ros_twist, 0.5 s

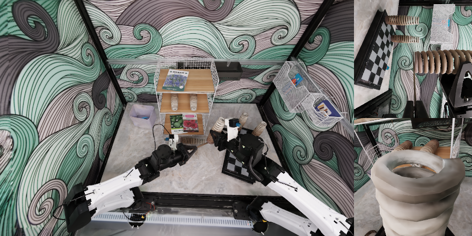R 281 -81 325, 81 54 -23, 50 -84 -20, 47. L 213 16 260, 54 -82 -19, 11 -15 98, 3. Camera -101 60 897, 61 7 -79, 8 -100 -2

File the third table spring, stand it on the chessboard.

right_twist: {linear: {x: -0.002, y: 0.001, z: 0.000}, angular: {x: 0.00, y: 0.01, z: 0.01}}
right_gripper: {position: 0.022}
left_twist: {linear: {x: -0.019, y: 0.023, z: 0.005}, angular: {x: -0.02, y: -0.02, z: -0.01}}
left_gripper: {position: 0.000}
